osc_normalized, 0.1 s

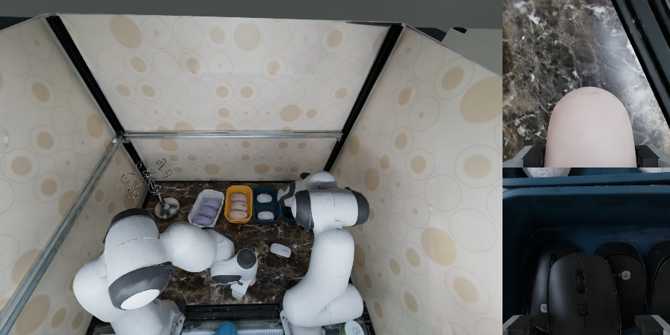R 521 -368 75, 0 0 -100, 100 -6 0, 68. L 144 -60 91, 3 0 -100, -91 42 -2, 57. Camera -91 -49 1128, 66 -4 -75, -3 -100 3

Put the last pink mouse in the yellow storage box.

[-0.049, 0.027, 0.030, -0.008, 0.000, -0.018, -0.89, 0.061, 0.007, 0.000, 0.000, 0.002, 0.014, 0.58]
